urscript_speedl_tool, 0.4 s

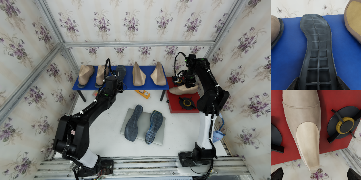R 408 605 596, 22 94 28, -3 -28 96, 94. L -122 569 545, 8 42 91, 100 0 -8, 54. Camera 789, 1 76 65, 100 -1 0

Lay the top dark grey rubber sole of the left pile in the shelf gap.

speedl(in_tool([0.000, 0.000, 0.000, 0.00, 0.00, 0.00]), a=5) # right
rq_move(1) # right
speedl(in_tool([-0.003, 0.001, 0.001, 0.00, -0.01, 0.00]), a=5) # left
rq_move(222) # left
